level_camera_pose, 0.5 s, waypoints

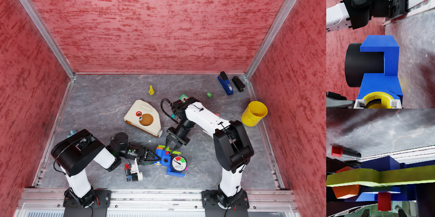R 20 793 270, -50 66 -56, 79 9 -60, 23. L -31 826 235, 97 12 -23, -12 99 2, 36. Camera 924, -1 85 52, 100 1 0
R505698317450566444579509440023 L492707309597512477488599502036

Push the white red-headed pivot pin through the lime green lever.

R510689321449566444579510439023 L492706309597512477488599502000
